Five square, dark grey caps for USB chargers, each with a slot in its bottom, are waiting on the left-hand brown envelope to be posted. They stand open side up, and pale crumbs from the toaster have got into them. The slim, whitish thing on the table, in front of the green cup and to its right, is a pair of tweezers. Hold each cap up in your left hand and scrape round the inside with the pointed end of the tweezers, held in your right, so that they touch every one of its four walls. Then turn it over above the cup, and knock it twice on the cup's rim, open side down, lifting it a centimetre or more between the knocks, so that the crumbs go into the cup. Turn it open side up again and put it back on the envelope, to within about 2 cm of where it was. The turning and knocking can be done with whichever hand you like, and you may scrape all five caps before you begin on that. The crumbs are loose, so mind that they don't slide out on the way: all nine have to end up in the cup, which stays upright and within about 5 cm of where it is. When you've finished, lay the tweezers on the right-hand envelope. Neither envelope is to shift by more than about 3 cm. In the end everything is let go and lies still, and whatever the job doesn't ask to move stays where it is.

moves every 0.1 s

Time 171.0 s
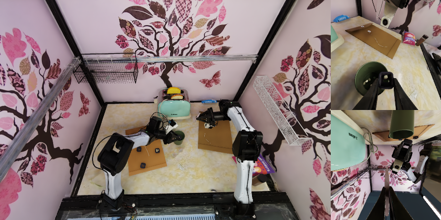C549 R549674382402521504496501400009 L521701364589544511526470408030

R500506501 L501478520507488496490
R500503500 L500479517508492497490
L500480515509494497490
L501480513509495497490
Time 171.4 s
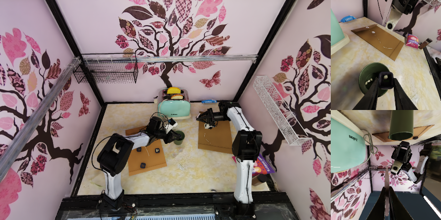C549 R549675382402521504496499400009 L521700366588544517533469411030

L501480513509496497490
L501482510508497497490
L501487507506498498490
L501494504503499499490
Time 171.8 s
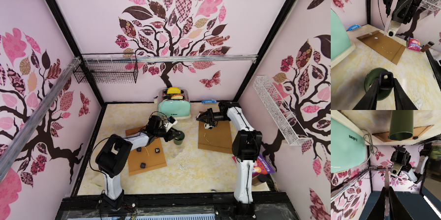C549 R549675382402521504496499400009 L522695369589540523535475410030

L500499502
hold
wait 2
L500501500478491495490
L500502500457482489490
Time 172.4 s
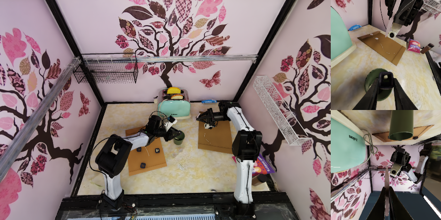C549 R549675382402521504496499400009 L522695369589539523538467413030

L500501500440475485490
L500501500431471482490
L500501500426469481490
L500501500424468480490
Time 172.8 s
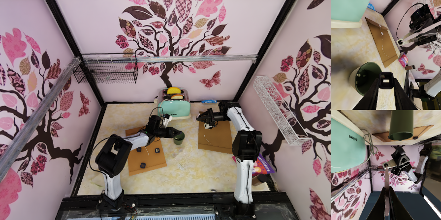C549 R549675382402521504496499400009 L521695370589539524546419463030

L500501500423467480490
L500501500422467480490
L500501500422467480490
L500501500422467480490
